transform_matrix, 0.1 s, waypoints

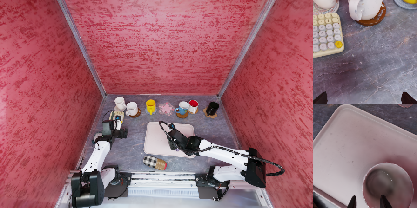R 210 -61 141, 57 25 -78, 42 -91 1, 29. L 295 301 111, 68 -13 -72, -18 -98 0, 91. Camera -149 37 928, 64 1 -76, 1 -100 0
right matrix: 0.708 0.418 0.570 0.210 0.335 -0.909 0.249 -0.061 0.622 0.015 -0.783 0.141; gripper: 0.029
left matrix: 0.708 -0.184 0.682 0.295 -0.130 -0.983 -0.129 0.301 0.694 0.003 -0.720 0.111; gripper: 0.091

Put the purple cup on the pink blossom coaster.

right matrix: 0.710 0.411 0.572 0.202 0.324 -0.912 0.252 -0.058 0.625 0.006 -0.781 0.130; gripper: 0.030
left matrix: 0.709 -0.183 0.681 0.295 -0.129 -0.983 -0.130 0.301 0.694 0.004 -0.720 0.110; gripper: 0.092
